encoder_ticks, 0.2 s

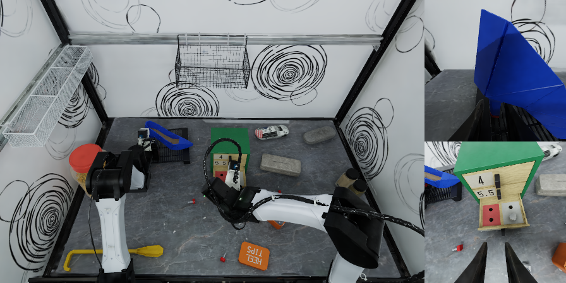R joints 58 103 65 -21 37 56, 305 -3 105, 74 2 -68, -8 -99 -13, 30. L joints 3 134 58 66 4 1, 560 315 62, 99 -4 -16, -4 -100 0, 35. Camera -117 58 861, 64 -1 -76, 0 -100 1
2703,3223,2786,1806,2473,2685,30,2077,3569,2709,2798,2098,2062,35

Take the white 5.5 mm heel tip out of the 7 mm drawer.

2599,3207,2808,1729,2369,2516,30,2082,3509,2591,2860,2108,2065,36
